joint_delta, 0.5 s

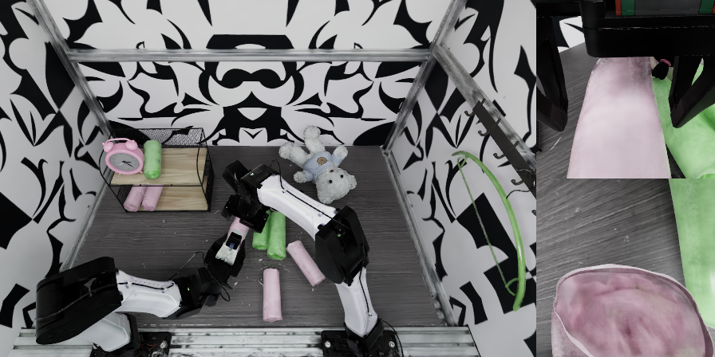R joints 44 119 107 -67 -7 65, 315 20 116, 7 23 -97, -34 -91 -24, 75. L joints -64 89 24 45 -46 0, 260 39 111, 93 -29 -24, -35 -90 -26, 44. Camera -127 -44 899, 62 -2 -79, -1 -100 2

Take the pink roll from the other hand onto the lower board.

R501491497500505501501 L500500503495495499456
